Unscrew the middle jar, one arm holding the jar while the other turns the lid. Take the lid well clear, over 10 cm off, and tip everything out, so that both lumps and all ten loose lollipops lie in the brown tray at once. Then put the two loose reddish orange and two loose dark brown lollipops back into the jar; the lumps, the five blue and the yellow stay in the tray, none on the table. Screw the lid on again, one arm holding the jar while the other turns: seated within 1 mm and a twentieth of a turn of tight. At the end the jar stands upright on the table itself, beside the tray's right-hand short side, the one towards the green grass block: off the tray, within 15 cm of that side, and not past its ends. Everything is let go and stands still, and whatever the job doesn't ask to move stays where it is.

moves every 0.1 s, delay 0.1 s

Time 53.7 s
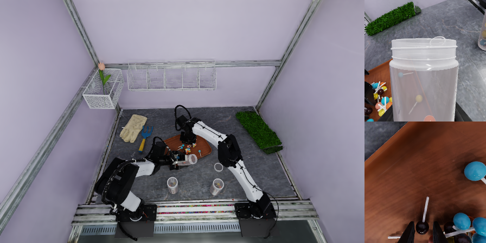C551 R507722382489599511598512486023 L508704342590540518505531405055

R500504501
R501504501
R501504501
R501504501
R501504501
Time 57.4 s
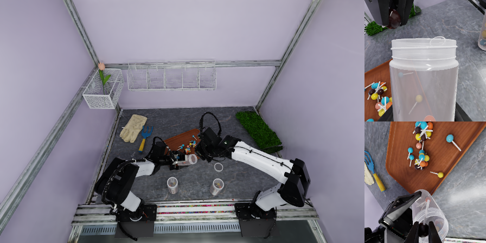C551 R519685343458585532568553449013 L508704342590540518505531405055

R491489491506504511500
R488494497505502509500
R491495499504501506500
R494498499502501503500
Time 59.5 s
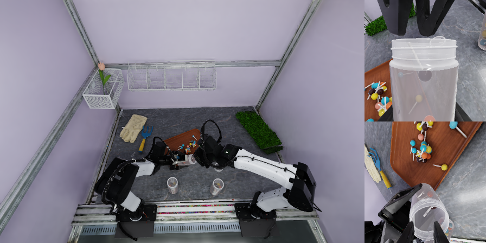C551 R516687340453581536562559449025 L508704342590540518505531405055

hold
hold
R505498496500498498500
R510497491499496496500
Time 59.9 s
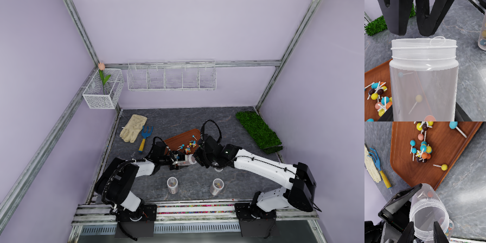C551 R516687340453581536562559449024 L508704342590540518505531405055

R511492490501489494500
R511489491503482493500
R505493498506471490500
R499495505509462489500
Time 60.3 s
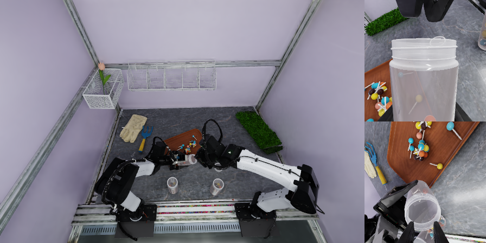C551 R519686337454582533570557456024 L508704342590540518505531405055

R498502513511451484500
R497513517512442478500
R498522524513433473500
R499525528514426471500
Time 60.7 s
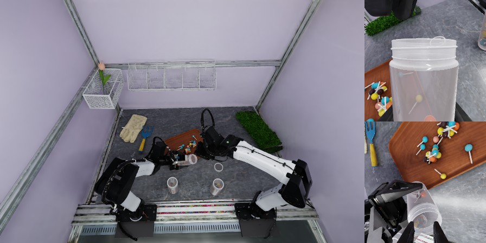C551 R518685344455586524588547496024 L508704342590540518505531405055

R499530536514424470500
R499535540514423470500
R498542540512428471500
R499545540510433472500
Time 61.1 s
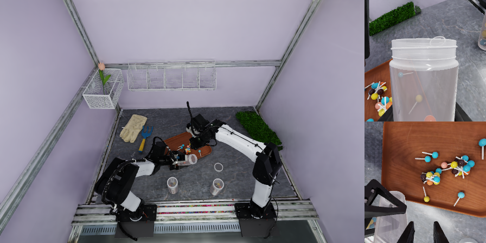C551 R515693359468594512577518561024 L508704342590540518505531405055

R500543535508444475500
R500539532507452478500
R501533525505463482500
R500529521503470486500
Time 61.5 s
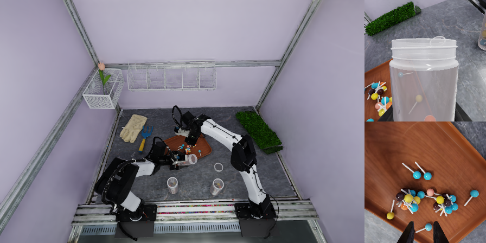C551 R511704372483598512536495593024 L508704342590540518505531405055

R500524514500481491500
R499521509498490494500
R501517502496495496500
R503514499496497497500
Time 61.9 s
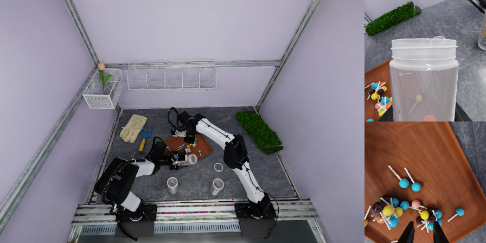C551 R508709378488598515518487598024 L508704342590540518505531405055

R505513497495498498500
R505513497495499498500
R505513496495499498500
R504513496494499498500
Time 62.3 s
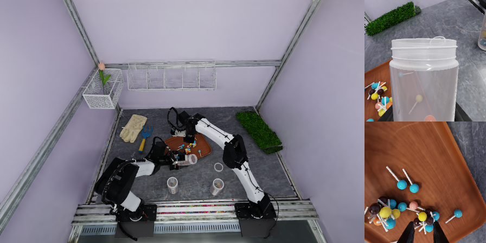C551 R508709379488598515516487598024 L508704342590540518505531405055

R504513496495500498500
R504510497496500498500
R502505498
hold
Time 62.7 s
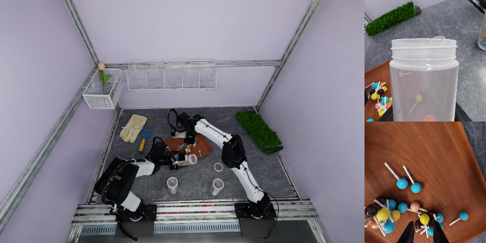C551 R510712378491599512516489598024 L508704342590540518505531405055

hold
R498499499
hold
hold
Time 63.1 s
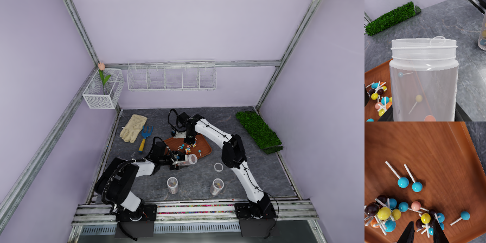C551 R510712378491599511515490598024 L508704342590540518505531405055

hold
R500499500499509502500
R500499500498517503500
R500498500497529504500
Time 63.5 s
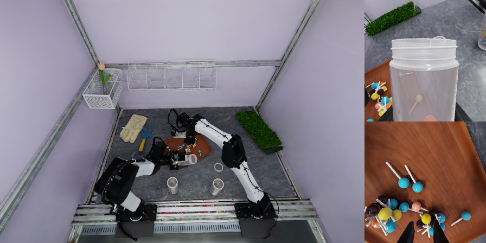C551 R510712378490599511518491598024 L508704342590540518505531405055

R500498500496538505500
R501498499495550506500
R501497499494558507500
R501496498493568508500
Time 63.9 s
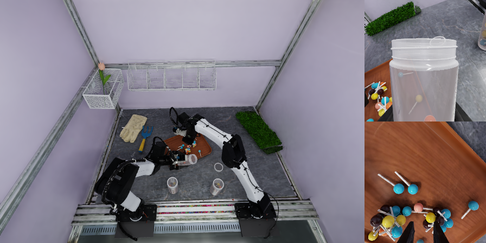C551 R510712378490599510551496586024 L508704342590540518505531405055

R501496497492575509500
R500495497492579509500
R500494498492581509500
R500493499493577509500
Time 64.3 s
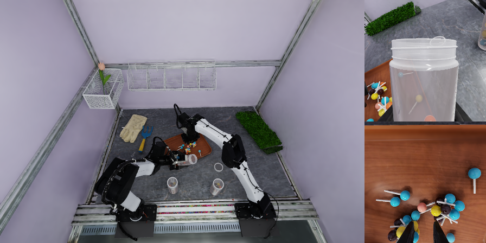C551 R510712377491599509594505534024 L508704342590540518505531405055

R500494499493573508500
R500496499494566507500
R500495499495560506500
R500496499496550505500
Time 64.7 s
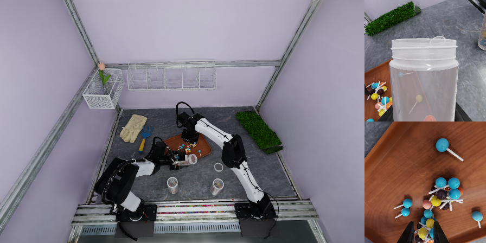C551 R510711377490599509594512468024 L508704342590540518505531405055

R500496499497541504500
R500500500498529502500
R500505500498519500500
R499515501498510498500
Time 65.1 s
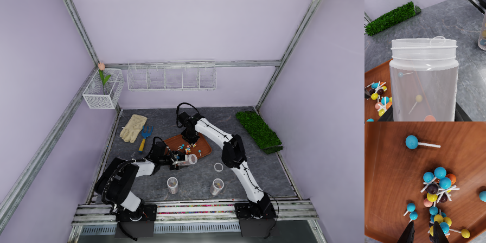C551 R510711376490599508575513436024 L508704342590540518505531405055

R499525501497504496500
R500528501497501495500
R501525501498501495500
R501516501499501496500
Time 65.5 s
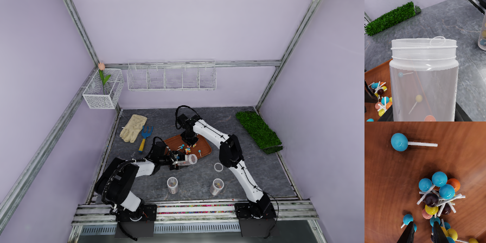C551 R509718376493600505573509432024 L508704342590540518505531405055

R500508502
R500502502
hold
hold
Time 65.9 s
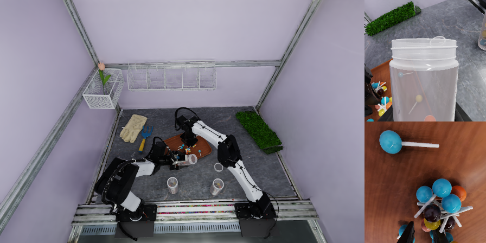C551 R509721377494600504573507432024 L508704342590540518505531405055

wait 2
R502501500500501497500
R502501499499501496500
R498501503500500497500
R495501505501500499500
R496501502
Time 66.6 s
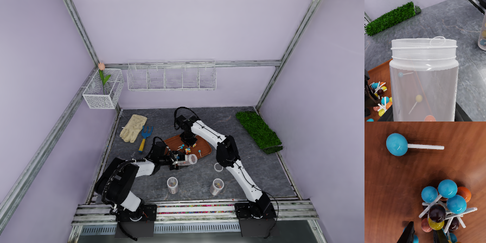C551 R508721378494600504572507431024 L508704342590540518505531405055

hold
R500502499
R499504501501500499500
R500506500
